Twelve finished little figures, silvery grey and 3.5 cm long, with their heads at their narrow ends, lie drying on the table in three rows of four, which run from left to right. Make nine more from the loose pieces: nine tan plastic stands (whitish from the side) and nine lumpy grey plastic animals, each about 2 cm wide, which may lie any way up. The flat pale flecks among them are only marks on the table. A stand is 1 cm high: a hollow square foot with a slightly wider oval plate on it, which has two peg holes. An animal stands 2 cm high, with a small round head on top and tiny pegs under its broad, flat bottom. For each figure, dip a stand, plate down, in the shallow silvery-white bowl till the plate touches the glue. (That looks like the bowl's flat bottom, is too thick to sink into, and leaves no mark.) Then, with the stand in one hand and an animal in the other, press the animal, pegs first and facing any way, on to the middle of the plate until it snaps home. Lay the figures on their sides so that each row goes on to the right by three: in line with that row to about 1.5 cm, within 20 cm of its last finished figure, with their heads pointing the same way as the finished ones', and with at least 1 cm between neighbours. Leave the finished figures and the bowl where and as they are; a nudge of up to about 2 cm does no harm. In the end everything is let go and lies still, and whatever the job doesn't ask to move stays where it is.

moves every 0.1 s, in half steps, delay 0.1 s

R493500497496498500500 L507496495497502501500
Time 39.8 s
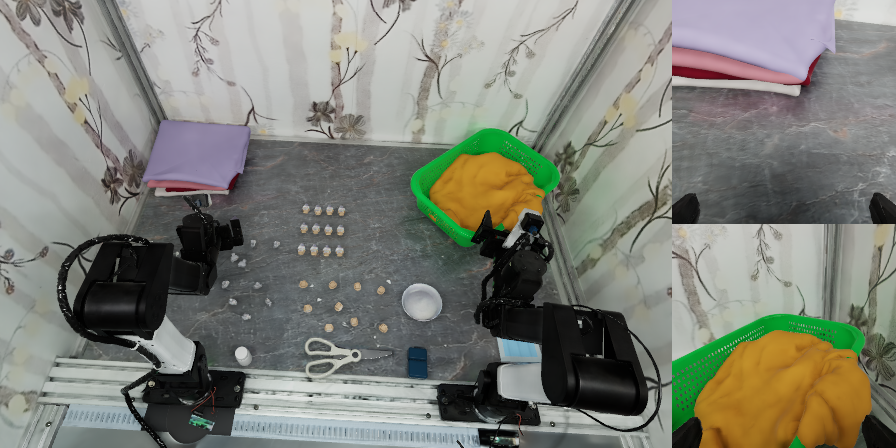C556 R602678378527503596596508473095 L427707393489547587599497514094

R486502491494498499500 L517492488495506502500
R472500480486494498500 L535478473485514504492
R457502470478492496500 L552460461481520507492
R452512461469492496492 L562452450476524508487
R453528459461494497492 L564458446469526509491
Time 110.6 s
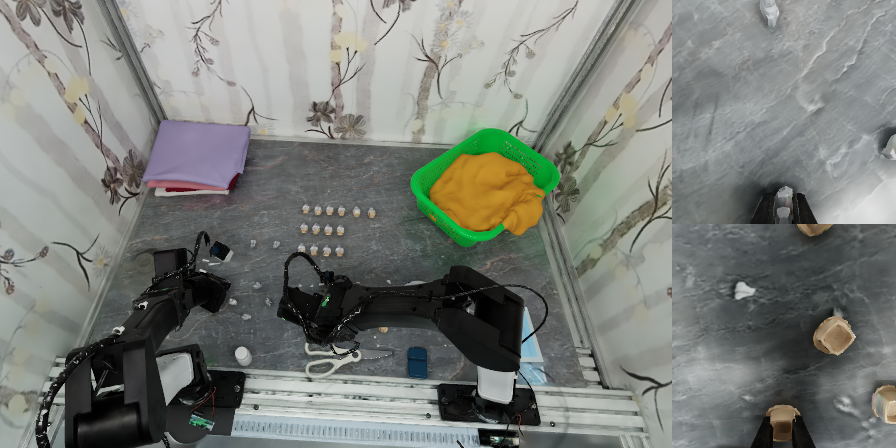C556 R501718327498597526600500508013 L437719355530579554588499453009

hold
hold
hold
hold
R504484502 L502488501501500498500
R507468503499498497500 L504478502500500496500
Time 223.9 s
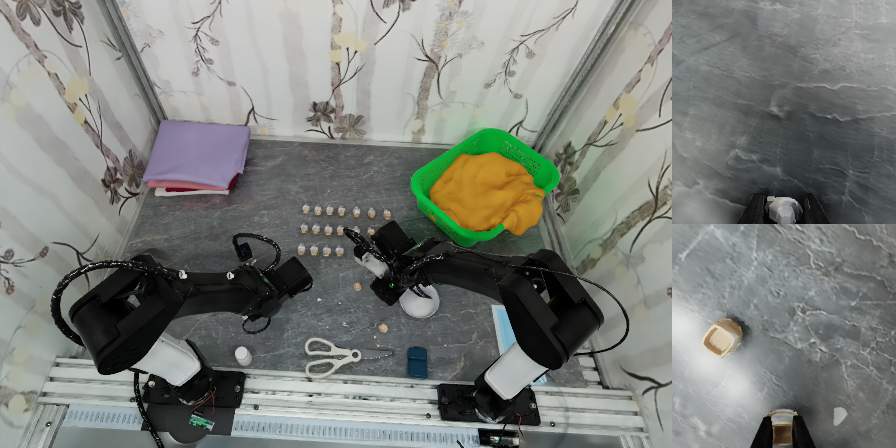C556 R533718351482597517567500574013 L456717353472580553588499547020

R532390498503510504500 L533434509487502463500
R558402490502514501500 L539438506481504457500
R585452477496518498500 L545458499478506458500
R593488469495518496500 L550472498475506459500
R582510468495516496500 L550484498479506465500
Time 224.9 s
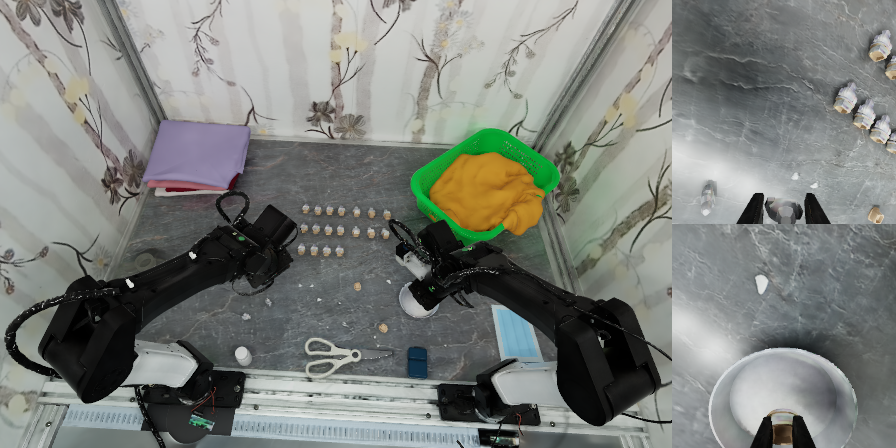C556 R553710345485597517578501562013 L469701357511592536580470552020

R506528496511500505500 L580468510470502448500
R507518495509500504500 L578462509468502447500
R509514491509500504500 L576458508465502448500
R511516487 L575456505465504448500
R511518486 L573454504463504449500
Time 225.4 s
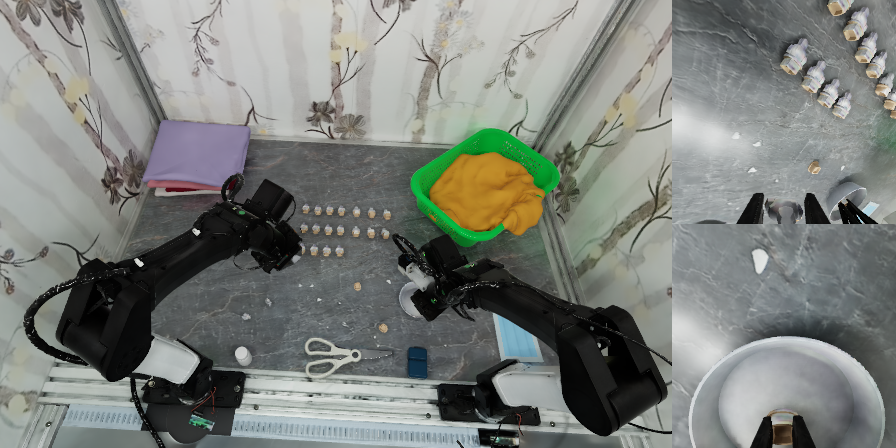C556 R555716342483596521578500562013 L482694360540590519568458560020

R508504493 L572452502462504450500
R505490498 L572452504460504450500
R497464510496500498500 L568454502463504453500
R491438522500500500500 L562458501465504458500
R487430531 L552462498470504466500
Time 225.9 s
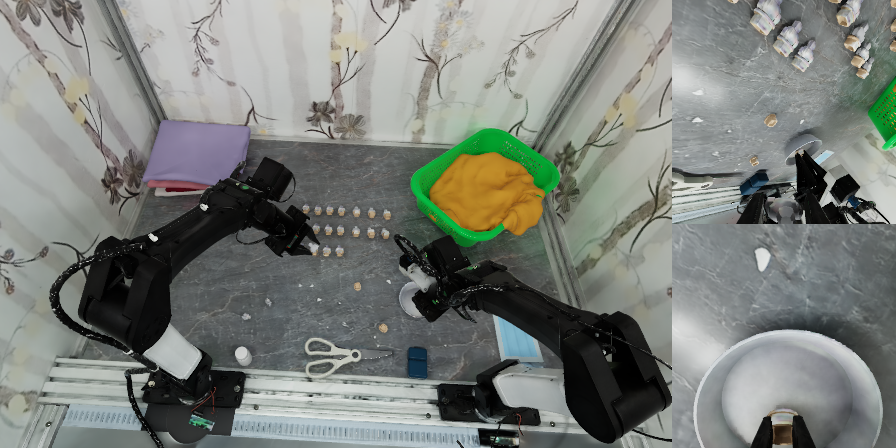C556 R554714342482596522578500562013 L492687363561579500557455569020

R483426532509496513500 L543468499475504470500
R482428524513494520500 L534472499479504474500
R478426523519490529500 L527480500483502481500
R471418528528486538500 L520486501489502486500
R466418533534484541500 L520486501491502487500
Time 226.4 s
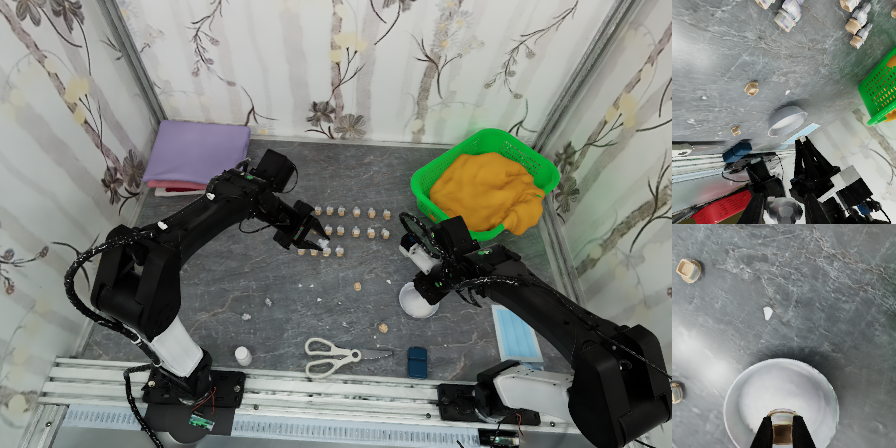C556 R551701348473592528577504564013 L497683362570571491553457573020

R462420537538482545500 L521486502492502489500
R460424536541482544500 L532478507491502487500
R461428535541482544500 L539474510489502486500
R460428532543482545500 L552464512486502482500
R461422535544484546500 L559458511483504481500
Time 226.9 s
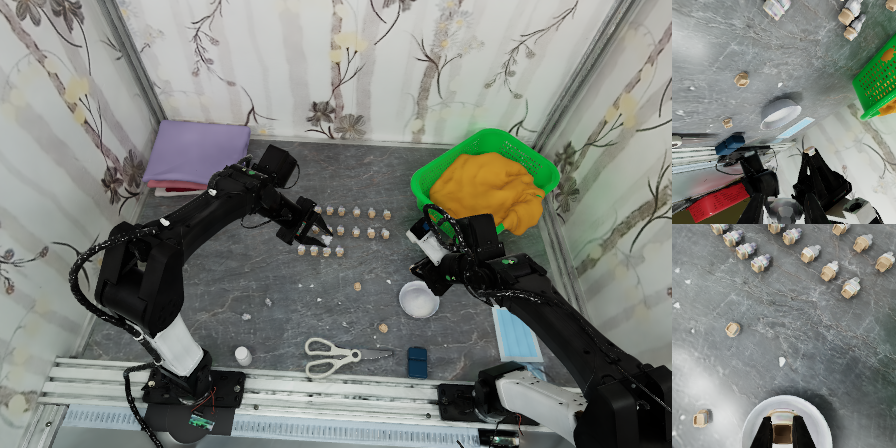C556 R547690353449576541571509570013 L500680364572568490551457575020

R463420535546484547500 L568450511479504479500
R463414535548484548500 L571446510476506477500
R463412535548486548500 L573446509474506476500
R464408534550486549500 L573446506472506475500
R466404533553488548500 L571446505469506476500
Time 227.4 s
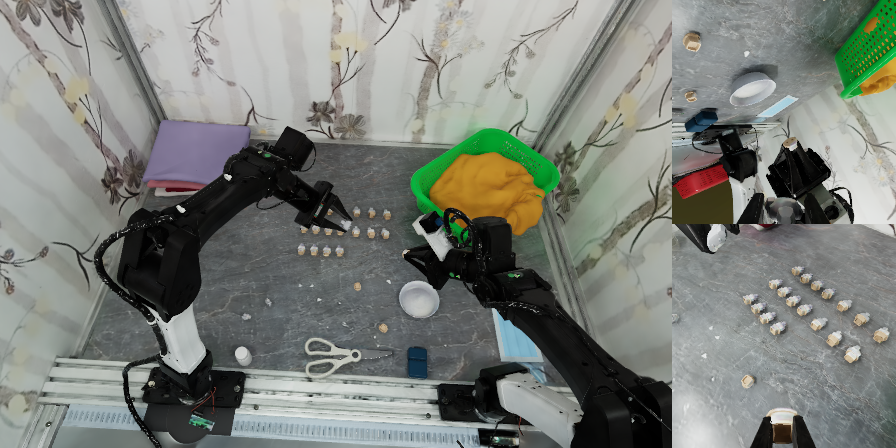C556 R542681357430551550563510577013 L511672368578560484548459577020

R471400533553488548500 L570446503469506476500
R472398531553490548500 L566450501471508477500
R474400530553490548500 L563456495472508480500
R478410523547492541500 L548468492477506482500
R483414516542494533500 L536478491482506487500
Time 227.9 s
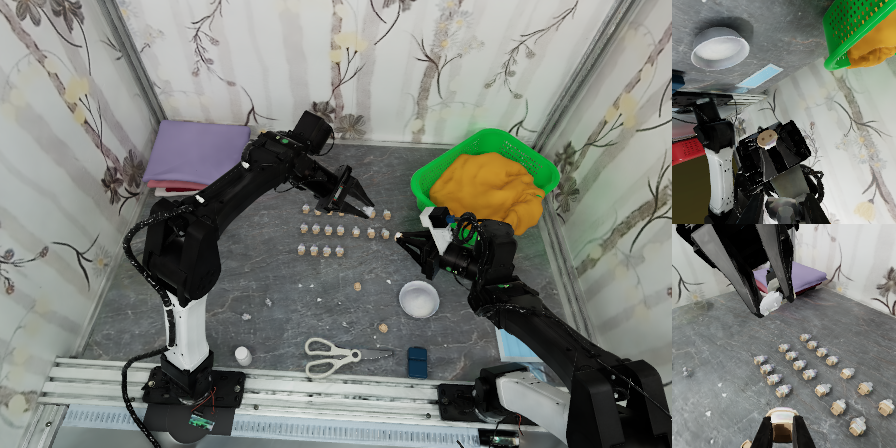C556 R537673362419523554557508582013 L521664371583551477545463581020

R489418510538496527500 L527484491486506489500
R492428507533498525500 L526484497490506489500
R494444504526498519500 L526486497492506489500
R494454504523498518500 L525490494492506489500
R493454501523498518500 L523492493494506490500
